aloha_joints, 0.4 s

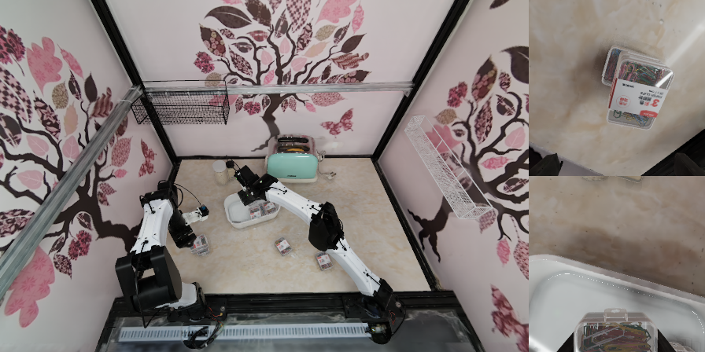R joints 48 147 142 -54 10 11, 427 138 93, 46 26 -85, 56 -83 4, 49. L joints 17 82 64 -73 0 69, 223 369 129, -1 0 -100, -80 -60 0, 82. Camera -128 62 886, 65 0 -76, -2 -100 -1
[0.295, 1.434, 1.126, -1.275, 0.003, 1.201, 0.88, 0.845, 2.573, 2.472, -0.935, 0.170, 0.196, 0.53]

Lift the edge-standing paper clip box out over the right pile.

[0.127, 1.478, 1.160, -1.252, 0.004, 0.803, 0.50, 0.870, 2.114, 1.780, -0.629, 0.211, 0.289, 0.40]
